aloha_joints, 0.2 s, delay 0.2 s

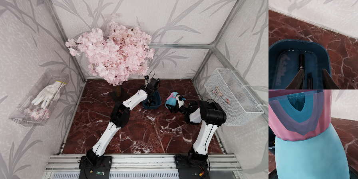R joints -11 122 37 65 -52 -9, 427 -254 53, 72 66 -21, 65 -75 -12, 92. L joints -41 148 136 -32 -20 -47, 536 -87 116, 73 -19 -65, 9 -93 37, 32. Camera -107 69 889, 63 -1 -78, -1 -100 1
[-0.708, 2.580, 2.378, -0.560, -0.344, -0.820, 0.34, -0.189, 2.133, 0.651, 1.133, -0.911, -0.155, 0.99]

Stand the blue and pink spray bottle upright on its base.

[-0.707, 2.583, 2.390, -0.567, -0.341, -0.818, 0.34, -0.242, 2.032, 0.554, 1.267, -0.899, -0.159, 1.00]
